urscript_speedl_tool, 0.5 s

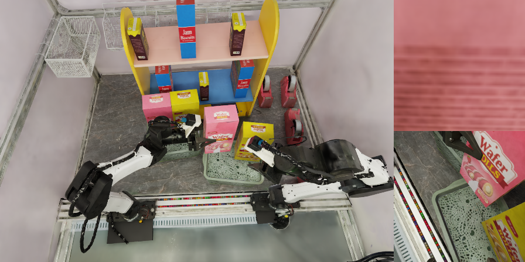R 168 656 240, -58 72 37, 48 -6 88, 39. L 40 725 376, 99 1 11, 11 -5 -99, 61. Camera 992, -1 88 47, 100 2 0

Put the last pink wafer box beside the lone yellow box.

speedl(in_tool([0.000, -0.001, 0.000, 0.00, 0.00, 0.00]), a=5) # right
rq_move(144) # right
speedl(in_tool([-0.033, -0.003, 0.015, -0.18, 0.00, -0.01]), a=5) # left
rq_move(119) # left
